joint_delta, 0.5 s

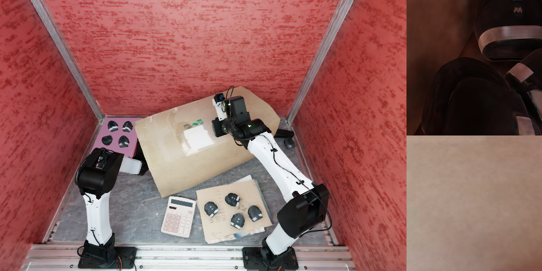R joints 25 94 95 -39 -1 0, 428 -107 295, 71 33 -62, 42 -91 -1, 0. L joints -14 121 57 33 27 14, 473 108 29, 62 -63 -47, -70 -71 2, 36. Camera -122 -45 878, 64 -1 -77, 0 -100 1

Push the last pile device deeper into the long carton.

R499509501480499499500 L455551582482494494499
